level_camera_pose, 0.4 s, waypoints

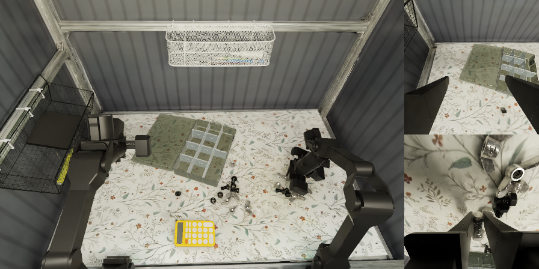R 342 841 469, -28 96 10, -26 2 -96, 13. L -242 595 459, 0 65 76, 100 -1 1, 86. Camera 887, 0 77 63, 100 0 0
R586710367472596510474502404013 L439649365500565576600499501086

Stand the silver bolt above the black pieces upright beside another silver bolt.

R593706372484595528494527404000
